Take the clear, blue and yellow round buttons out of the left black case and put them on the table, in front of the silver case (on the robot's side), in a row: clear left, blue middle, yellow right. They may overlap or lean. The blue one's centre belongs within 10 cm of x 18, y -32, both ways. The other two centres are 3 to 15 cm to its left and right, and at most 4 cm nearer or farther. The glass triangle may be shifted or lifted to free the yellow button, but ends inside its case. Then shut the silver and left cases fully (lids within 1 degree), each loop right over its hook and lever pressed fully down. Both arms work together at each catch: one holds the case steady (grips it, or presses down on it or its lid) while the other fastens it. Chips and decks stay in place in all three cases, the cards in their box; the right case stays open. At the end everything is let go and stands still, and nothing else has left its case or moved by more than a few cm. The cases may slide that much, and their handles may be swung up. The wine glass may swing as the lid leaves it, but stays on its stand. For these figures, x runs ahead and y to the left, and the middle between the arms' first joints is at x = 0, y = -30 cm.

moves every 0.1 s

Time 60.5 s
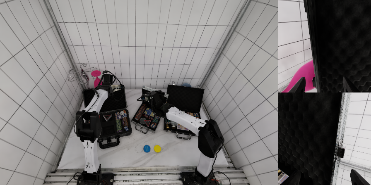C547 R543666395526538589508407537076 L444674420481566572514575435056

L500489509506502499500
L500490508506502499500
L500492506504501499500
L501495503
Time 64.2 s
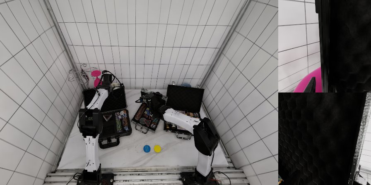C547 R538672395524537590508407536076 L442678429483563576513578439024

R489507461495501500500 L500500500500500500494
R493507460493502500500 L500500500500500500494
R496504458493504501500 L500500500500500500494
R498499460494505501500 L500500500500500500494
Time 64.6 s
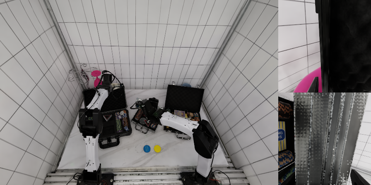C547 R532676386522543587508410543076 L442678429483563576513578439017

R495503460494504502500 L502491491503500501494
R495505462495504503500 L504482482507500502494
R498506467496505502500 L504477478509500502495
R499512470496504502500 L506468468510500503495
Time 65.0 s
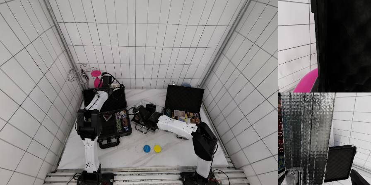C547 R527681374522551583510414550076 L443675426483557580513582444011

R499518473495504501500 L506466462511499504495
R500522476495504501500 L506468461511498504495
R501529478495503500500 L507471458512498504507
R501535479494502499500 L507476458513498505500
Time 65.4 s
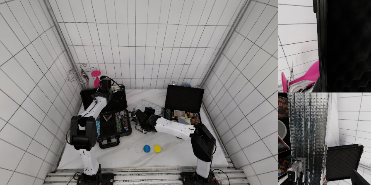C547 R525686369521554581514416553076 L445666416482545587510589456008

R502537480494502498500 L507478459513498505500
R503534484496502498500 L507482456513498504507
R504531486498502498500 L508485454513498504500
R504526488 L508487454513498504500
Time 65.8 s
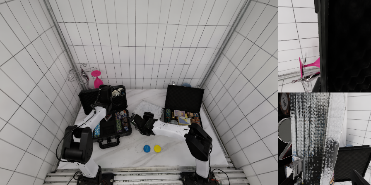C547 R524695366521558579514418556076 L448660404481530594507596471008

R504524488 L509491452513498504500
R503522488 L509495451513498504500
R503521488 L509497452512498504500
R501515484 L509502452511498503500
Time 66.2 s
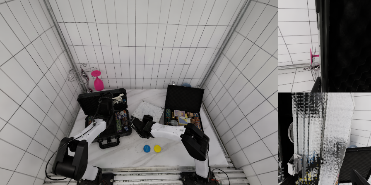C547 R523701364521558578515419556076 L451657391479513597503599487010

R500510482 L509505453509499503507
R500506481 L508507455508499503500
R504504484500502496500 L506507466505499502500
R507503486500502495500 L504508472503499502500
